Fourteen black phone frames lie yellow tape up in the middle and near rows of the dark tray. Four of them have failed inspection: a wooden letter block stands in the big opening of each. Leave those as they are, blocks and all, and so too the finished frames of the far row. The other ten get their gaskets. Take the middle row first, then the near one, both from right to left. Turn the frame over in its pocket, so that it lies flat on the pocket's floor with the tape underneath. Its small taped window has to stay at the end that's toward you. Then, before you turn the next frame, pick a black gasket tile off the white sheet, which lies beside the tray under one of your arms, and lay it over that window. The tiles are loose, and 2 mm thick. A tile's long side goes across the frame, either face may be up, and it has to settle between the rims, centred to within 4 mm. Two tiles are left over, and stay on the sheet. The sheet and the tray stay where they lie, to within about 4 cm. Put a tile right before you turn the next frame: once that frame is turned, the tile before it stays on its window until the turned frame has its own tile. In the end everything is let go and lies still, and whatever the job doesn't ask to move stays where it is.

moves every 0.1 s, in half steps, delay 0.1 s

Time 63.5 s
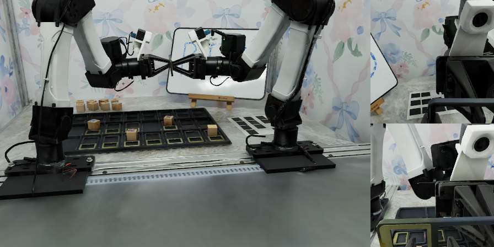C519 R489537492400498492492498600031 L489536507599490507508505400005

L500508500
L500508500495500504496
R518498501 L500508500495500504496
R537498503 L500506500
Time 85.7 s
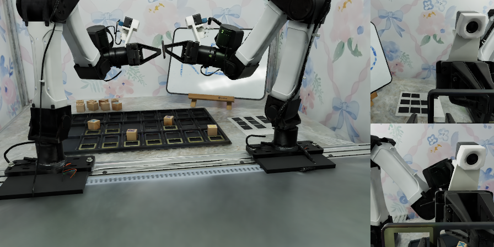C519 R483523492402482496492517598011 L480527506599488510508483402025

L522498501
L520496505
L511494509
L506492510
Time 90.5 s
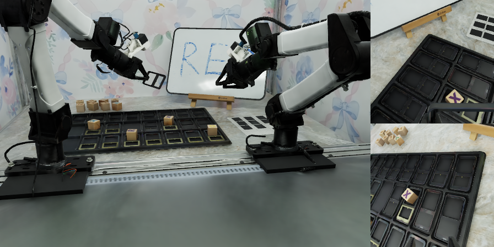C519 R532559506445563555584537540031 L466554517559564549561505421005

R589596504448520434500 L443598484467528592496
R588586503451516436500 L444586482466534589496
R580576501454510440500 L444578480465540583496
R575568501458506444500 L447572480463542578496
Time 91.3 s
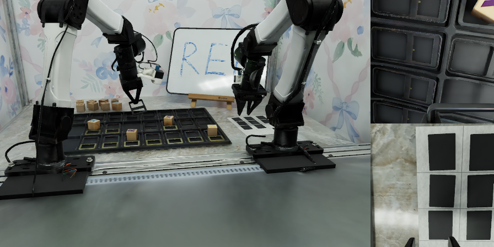C519 R550582509493597524598502522031 L454576520508598516524513404005

R509544491496500495500 L477574476483518522496
R505536491 L486564481488512514496
R502526492 L491550483491508509496
R500520491 L496540486493506505496
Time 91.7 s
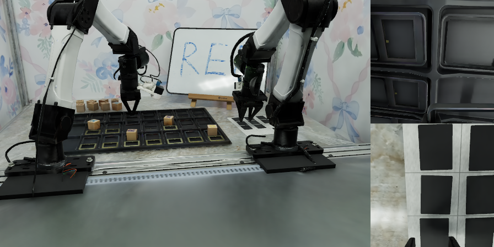C519 R551586510495597524598500522031 L452584519500599510518510402005

R502518488494500499500 L496530486494504503496
R503518486492500498500 L497526485494504503496
R504518484491500500500 L496522482493504505496
R504518481491500500500 L496520482491504504496
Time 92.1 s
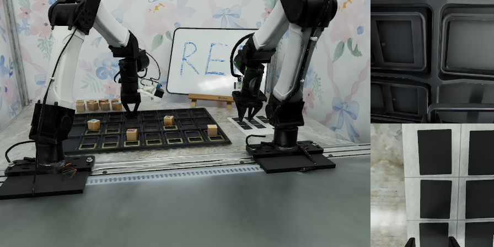C519 R551587510495597525598500522031 L452586519500599512517511402005

R503514483494500499500 L496520482491502504496
R500510488 L497520480491504504496
R498504495 L496518482491502504496
R501502498 L497512485494502503496
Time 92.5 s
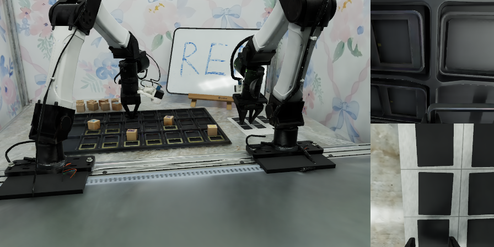C519 R552588508496597522598499522031 L452588518499600510516510402005

L498506492
L498500495
hold
hold
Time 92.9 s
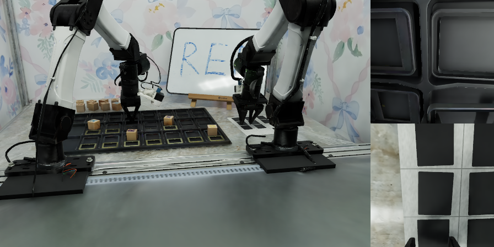C519 R552588508496597522598499522031 L452588517499600509516509402005

L502500497
L502500497
L503500495
L504500497
hold
L502496501
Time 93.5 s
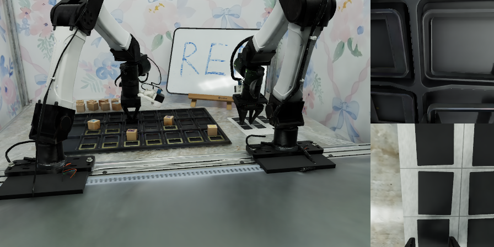C519 R552589508496597522598499522031 L452589516498600508515508401005

L501496503
L501496503
L501496503
L501496503
L501496503
L501496503
L501496503
L501496503
L501496503
L501496503
L501496503
L501496503
L501496503
L501496503
L501496503
L501496503
L501496503
L501496503
L501496503
L501496503
L501496503
L501496503
L501496503
R500508500500500500512 L501496503500500500523
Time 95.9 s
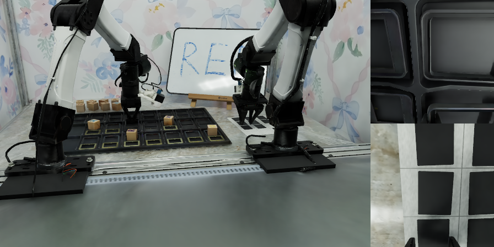C519 R552589508496597522598499522031 L452589516498600508515508402005

R502516501500500500512 L501496503500500500523
R501520503500500500507 L501498503500500500517
R501520507
R499512511
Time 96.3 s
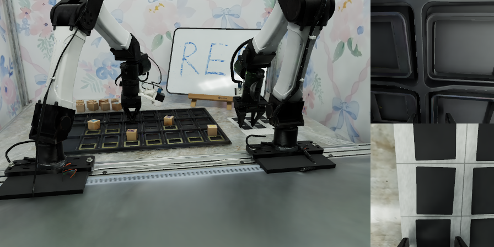C519 R552591507496598521598499522042 L452588517499600509515509402027

R499506511
R499502511
R501504507
R500504504
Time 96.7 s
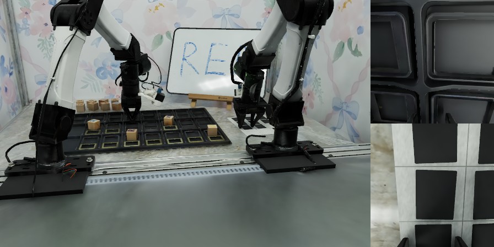C519 R552591508496598522598499522042 L452588517499600508515508402027

R500504504
R500502504
R501502503
hold
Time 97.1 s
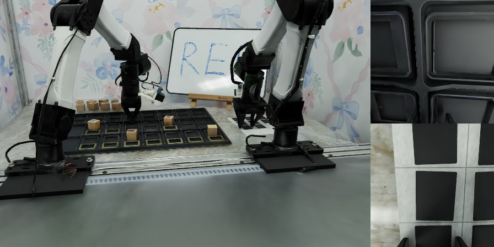C519 R552592508496597522598500522042 L452588517499600508515508402027

R501502503500500500481
R499502502500500500481
R502502501500500500488
R503502499498500499494
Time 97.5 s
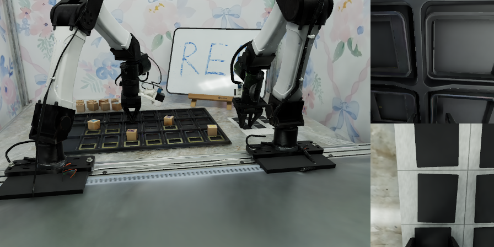C519 R552592509495597522598500522030 L452588517499600508515508402027

R501502498498500499494
R501502498498500499494
R501502498498500499504
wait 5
R501482498 L500484500
R501464498 L500466500
R499418497499498497500 L498424499502498497500
R494374503503496499500 L496390495503494495500
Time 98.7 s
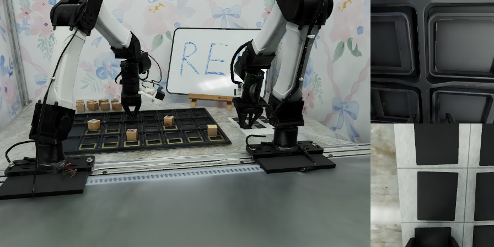C519 R552590508495598520598500522030 L453585518498600508515508402027

R453376499504470500500 L485384489512476479500
R417406481499446497500 L477392487520460465500
R385462459490426494500 L468420480521448454500
R377488459490422494500 L469444482520442447500
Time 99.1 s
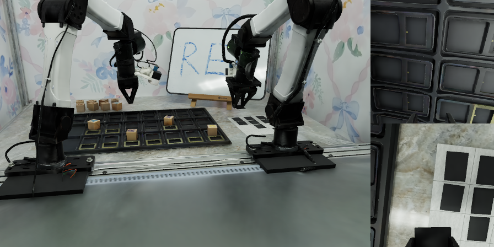C519 R540573509490597523591499542030 L448568516508598517531514406027

R366498469494420494500 L481454494523444442500
R355492476498418499500 L486450504528444438500
R341486482501418503500 L489440512533446436500
R334486485502420505500 L488434514537448434500
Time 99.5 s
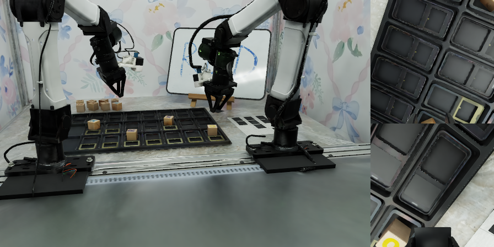C519 R519576504487598513565499576030 L442562513524592532560512421027

R328488484502424508500 L487428516538450432500
R327488481501426507500 L484426516539452430500
R329488478501430507500 L481420517543456428500
R330488476501434507500 L480416516545460427500
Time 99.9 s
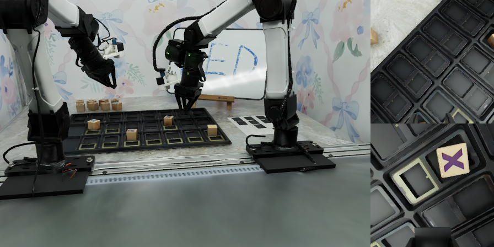C519 R491577503481598507531499595030 L436554512536576554582501443027

R340490470498438503500 L476408514548466426500
R348492468496440503500 L476398514550472427500
R367502467496448500500 L473392512552480428500
R383510467496452500500 L470388508554486432500
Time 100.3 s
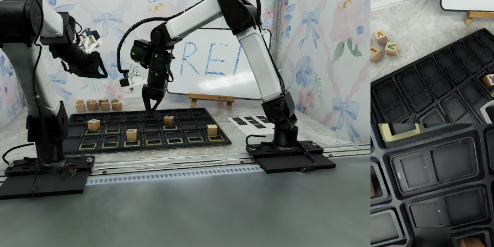C519 R464577501477597503502498600030 L430545512543550575590481461027

R425532470495466497500 L470390504552494440500
R459548475493476496500 L473390499553500447500
R489550478493486496500 L481400496547506460500
R493542484496490500500 L491412492541508472500
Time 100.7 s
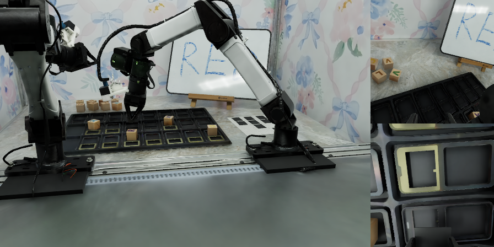C519 R455585499479598498489499599030 L422534513546523586585462464027

R493528487496494503500 L494424490536510481500
R493520487496496503500 L492434489531510485500
R491512488496496503500 L497454489524508490500
R493508487495496502500 L502470492518508496500
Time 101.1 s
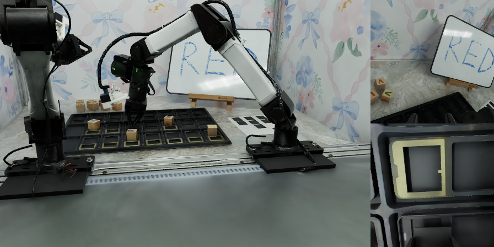C519 R455589499478598499487499599030 L420525512549507587581458458027

R496504486496496500500 L507482492513508501500
R497504485496496500500 L504490493511506501500
R497502485496496500500 L503494495508504502500
R497502485496496500500 L502496497508502502500
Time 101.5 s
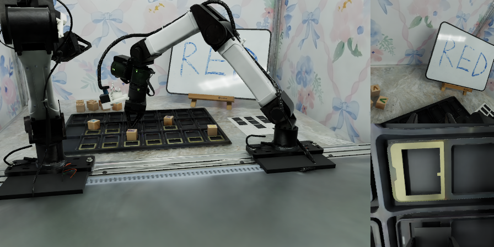C519 R454589499478597499487499599030 L420524512551504586579459455027

R499502486 L502498497505502503500
R500502488
R500502491 L498496499
R500500496
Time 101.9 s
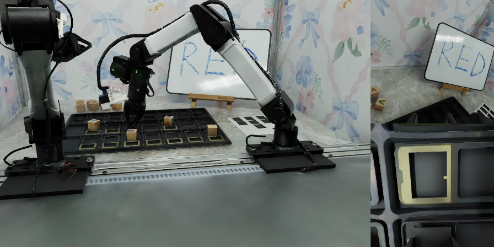C519 R454589497477597497486500599030 L421523512552503585579460454027

R501500498
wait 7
R499496502
hold
R499496502
hold
hold
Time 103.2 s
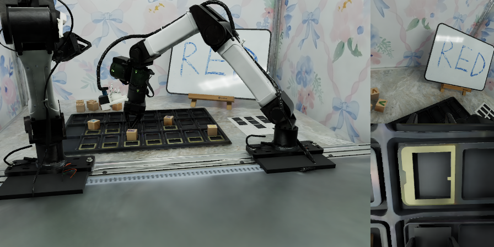C519 R454590497478597496485500599030 L421523512552503585579460453027

hold
hold
R499498502500500500514
R499498502500500500506
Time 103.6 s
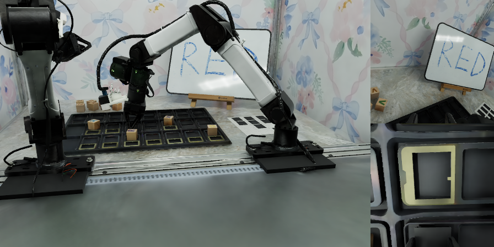C519 R454590497478597496485500599033 L421524512552503585579460454027

hold
hold
hold
hold
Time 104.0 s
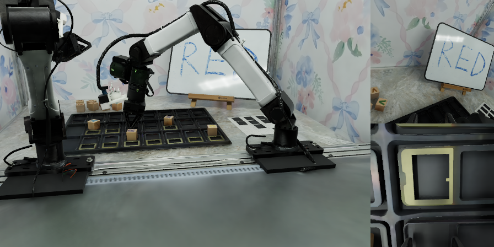C519 R454589497478597496485500599036 L421524512552503585579460454027

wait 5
R500482500
R500462500
R485434503499500506500
R469416506499500513500
R441450508497500526500
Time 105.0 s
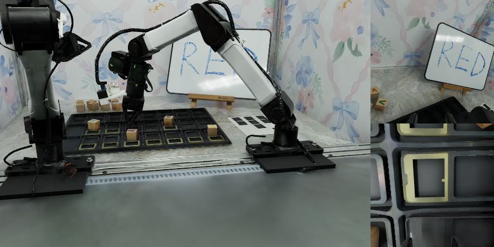C519 R451582498476597497485500599036 L421524512552503585579460454027

R419496510494498536500
R420540508493498533500
R423562510494498531500
R446556506496500523500
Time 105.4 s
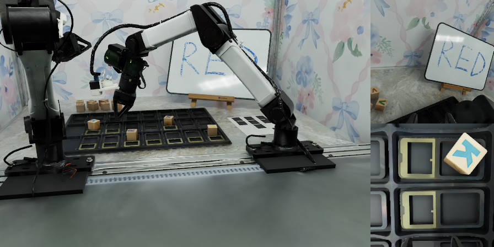C519 R441584499463593494483499599036 L421524512552503585579460454027

R465542506497500517500
R477528503498502512500
R485522503499502511500
R491520500497502505500
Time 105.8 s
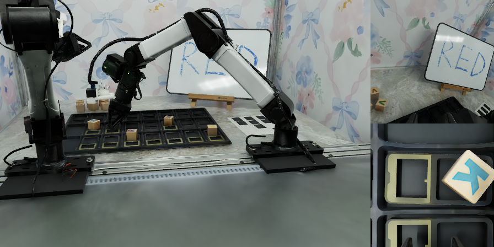C519 R437589500457590494483498598036 L421523512552503585579460453027

R496516500
R496510500
R495506502
R495504502
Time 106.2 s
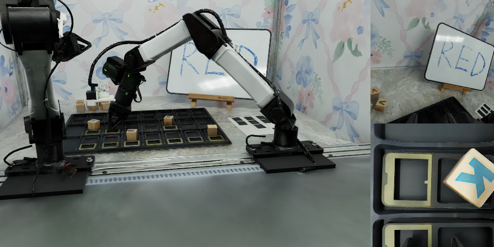C519 R437590499457590493482499598036 L421523512552503585579460453027

R497504501
R499506502
R502506501
R504508500
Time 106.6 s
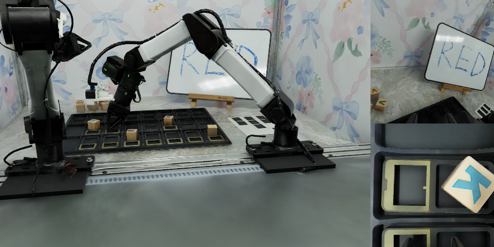C519 R436590500455589493483499599036 L421523512552503585579460453027

R504506500
R504504500
hold
hold
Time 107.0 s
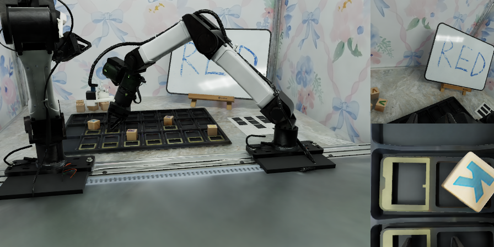C519 R436591500456589493484500599036 L421523512552503585579460453027

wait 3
R500498500502500501463
R500498500502500501463
R500496500502500501484
R502496501502500501489
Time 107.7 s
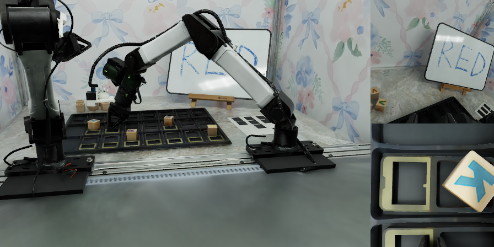C519 R436591499455589493484500599011 L421523512552503585579460453027

R502478501503500499489
R502458501501500498489 L500498500
R504412500502502501490 L500498500
R503366502
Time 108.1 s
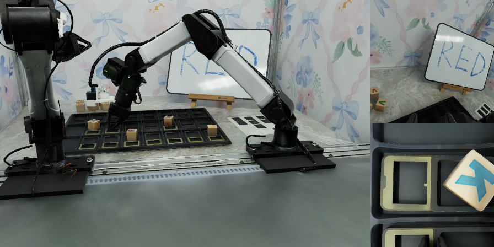C519 R437590499457590492483501599011 L421523512552503585579461453027

R516340500498516524490
R531326499496528544490
R552340493490538559490 L514502496501504498500
R542354498487542573490 L526504494502508497500
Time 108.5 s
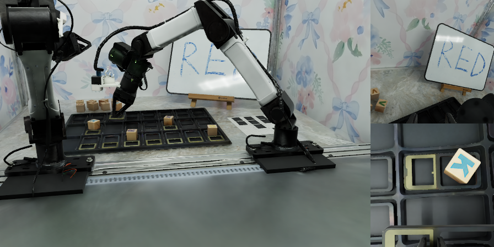C519 R446574497449586494494503600011 L421523512552503585579461453027

R529364502484542585490 L543506492503516495500
R524364502482540590490 L555508487504522493500
R524350502480534597490 L573516484503530490500
R526332503482530602490 L587520480502536488500
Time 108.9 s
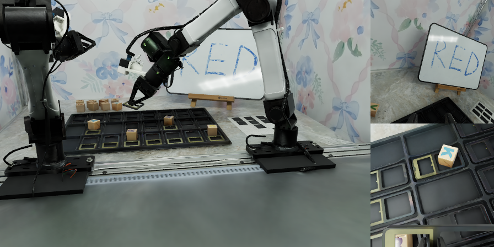C519 R458565495425566500514516598011 L427523511558500581575461447027

R532320500482524607490 L603520475503546486500
R540316497481518608490 L610516472505550487500
R550314493484510606490 L611512470507552488500
R558314491485504604490 L611508466507552488500
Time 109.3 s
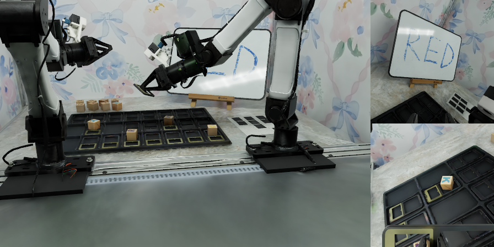C519 R468551494405531507519536591011 L443526509576496565557456431027

R558318487492496596490 L607506464507552488500
R561324481496492589490 L604506462506552490500
R553346479502490574490 L594506463505548491500
R547366478507490561490 L586498465507544492500
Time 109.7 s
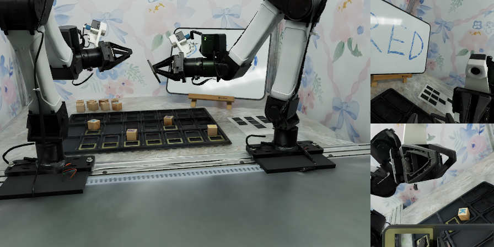C519 R477535494400496508505549587011 L459530506590492544535453419027

R541384480508490551490 L577490469509540491500
R540400481511492543490 L573490472508538493500
R531422485509494533490 L563492478506530494500
R521440487510496524490 L556492481505524496500
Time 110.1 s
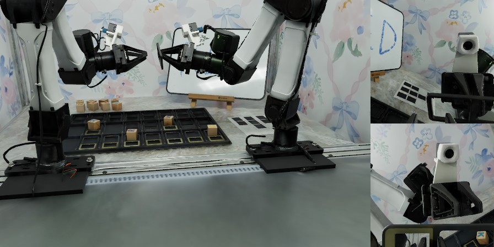C519 R481525492402479505494549587011 L471530504596488526518454413027

R512452491509498517490 L545492486502514497500
R508462493508500511490 L540494490501510498500
R507468495506500510490 L530498496
R506468497506502510490 L524502502
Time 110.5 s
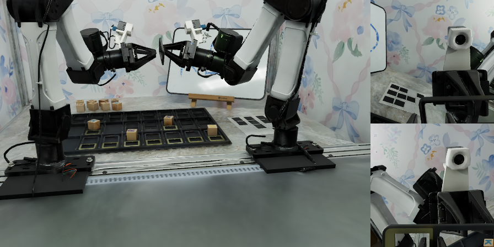C519 R482523491403475503490548587011 L477527502597486518511457410027

R505472498507502508490 L514508503
R504480500506502506490 L510512503494498499500
R502486501 L508512502
R501492503 L507512499
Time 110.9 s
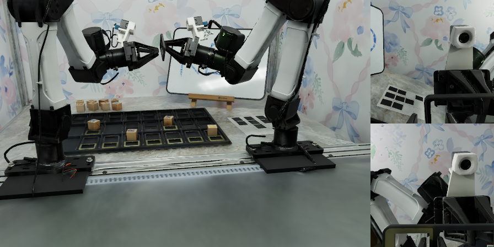C519 R483520490404472502489546588011 L478527502597486519511456411027

R500496504 L508508498
R498496503 L506508497
R498496503 L505508498
R498496503 L501508498
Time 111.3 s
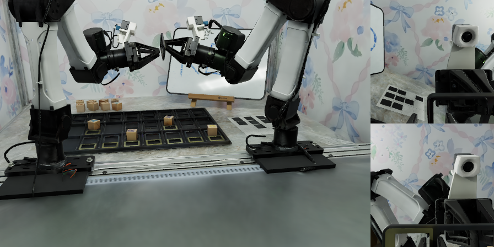C519 R483520490404472502488545588011 L479527502597486519511456411027

R498498503 L501506498
L500504496
L500504496
L499504497
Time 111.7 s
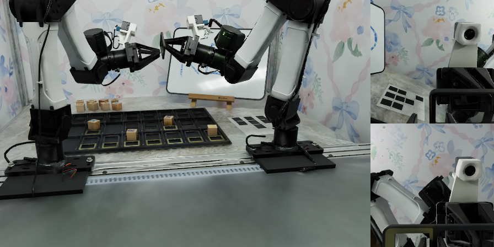C519 R483519491404472502489545589011 L479528502597486519511455411027

hold
hold
hold
L508498502499500502495
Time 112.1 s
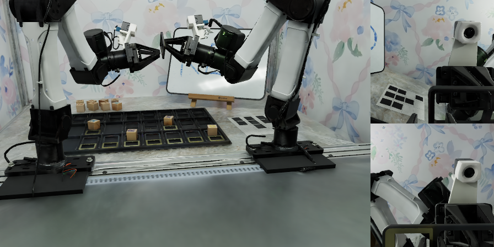C519 R483519491404471502489544589011 L479528502597486519511455411027

L516496504499500502495
L519494506
L520490509
L512486511
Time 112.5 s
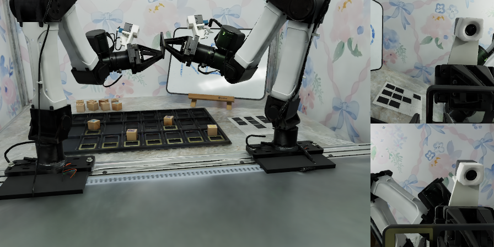C519 R483519491404471502489544589011 L481529502597487518510453412022

L507486513506498501500
L503488511506498501500
L501488510506498501500
L502488508506498501500
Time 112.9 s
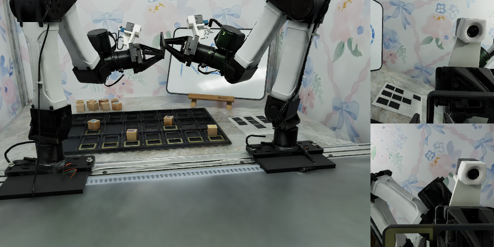C519 R483519491404471502489544589011 L482529502597487519511453412022

L502488508
L502490505
L501492503
L500496500
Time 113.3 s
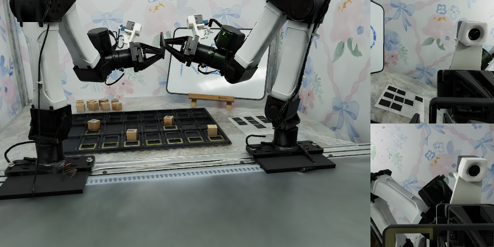C519 R483519491404472502489544589011 L482528503597487519512455412022

L500494500
L499494497
L499494497
L499496497
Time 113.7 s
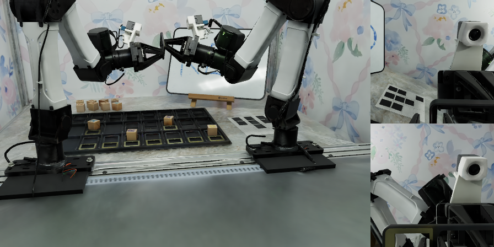C519 R483519491404472502489545589011 L482528503597487519512455411022

L499496497
L499496497
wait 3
L500502500498500499478
L500502500498500499478
